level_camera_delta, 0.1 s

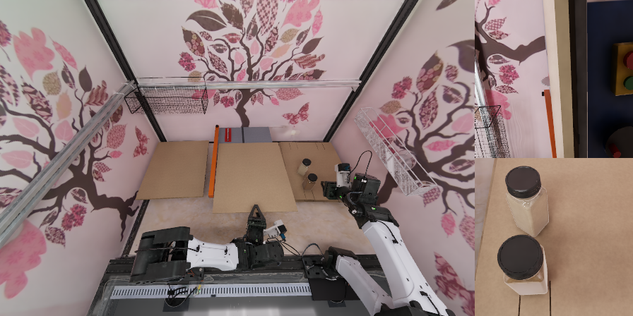R 407 608 353, 3 61 79, 100 1 -4, 61. L 69 630 247, 8 11 99, -7 99 -10, 24. Camera 800, -1 77 64, 100 1 0

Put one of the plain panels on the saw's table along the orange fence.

R500500500500500500499 L495511497484500505501
